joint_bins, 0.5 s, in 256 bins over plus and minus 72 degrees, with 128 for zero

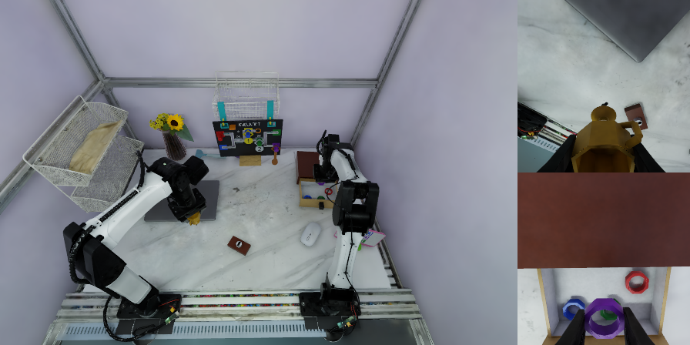R joints -5 121 106 -63 0 -1, 457 -343 97, 20 -2 -98, -7 -100 0, 33. L joints -30 92 90 -87 -1 -70, 244 162 186, 1 -1 -100, 63 -78 1, 44. Camera -130 -54 881, 63 -1 -78, -1 -100 1

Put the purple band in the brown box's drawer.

128 130 117 142 128 128 0 128 128 128 128 128 128 0
